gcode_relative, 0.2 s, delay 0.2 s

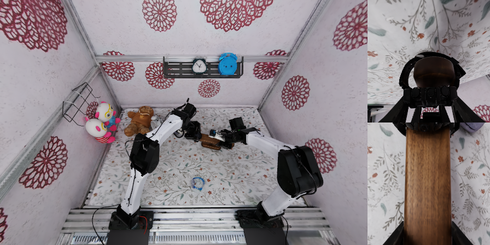R 392 -159 78, 36 42 -83, 92 -27 27, 51. L 415 -33 109, 7 -54 -84, 93 -27 26, 53. Camera -58 59 799, 64 -1 -77, -1 -100 0

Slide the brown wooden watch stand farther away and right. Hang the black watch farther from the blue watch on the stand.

T1 G91 G1 X0.0 Y0.0 Z0.0 A0.0 B0.0 C0.0 S38.0
T2 G91 G1 X-1.9 Y-6.8 Z-0.4 A0.0 B0.0 C0.0 S40.0
